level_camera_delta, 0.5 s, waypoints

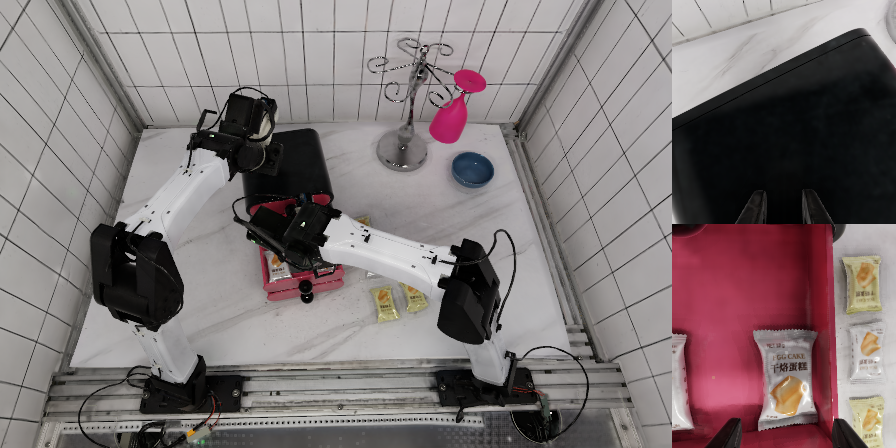R -28 737 359, 8 91 40, 98 -15 14, 52. L -142 684 574, 18 78 60, 96 0 -28, 22. Camera 884, 1 86 50, 100 -1 0

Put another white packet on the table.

R497530508500500500501 L500523495493501503499
